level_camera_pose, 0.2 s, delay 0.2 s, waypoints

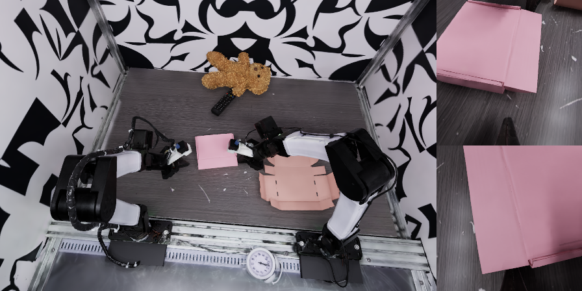R 89 815 391, -60 80 5, 9 1 100, 0. L -114 800 370, 75 63 22, 30 -2 -95, 0. Camera 840, 1 87 49, 100 -1 0
R522704348440580505509501600000 L471700343575563522530498405000

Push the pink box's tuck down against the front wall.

R528699346438577514522500598000 L471700343574563522530498405000
